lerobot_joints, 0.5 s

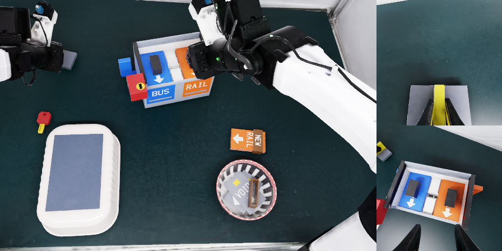R joints 26 98 81 -32 -2 2, 417 -90 188, 56 32 -76, 44 -89 -5, 43. L joints -3 122 77 -1 7 9, 539 263 40, 67 -15 -73, -24 -97 -1, 12. Camera 1 2 714, 43 -10 -90, -5 -99 9
{"right_j1.pos": 26.2, "right_j2.pos": 98.2, "right_j3.pos": 81.1, "right_j4.pos": -32.1, "right_j5.pos": -2.0, "right_j6.pos": 1.6, "right_grip.pos": 48, "left_j1.pos": -2.7, "left_j2.pos": 122.2, "left_j3.pos": 76.7, "left_j4.pos": -1.3, "left_j5.pos": 7.3, "left_j6.pos": 8.6, "left_grip.pos": 14}

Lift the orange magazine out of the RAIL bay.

{"right_j1.pos": 26.2, "right_j2.pos": 98.2, "right_j3.pos": 81.1, "right_j4.pos": -32.1, "right_j5.pos": -2.0, "right_j6.pos": 1.6, "right_grip.pos": 47, "left_j1.pos": -2.5, "left_j2.pos": 123.2, "left_j3.pos": 75.3, "left_j4.pos": 1.9, "left_j5.pos": 9.3, "left_j6.pos": 9.4, "left_grip.pos": 0}
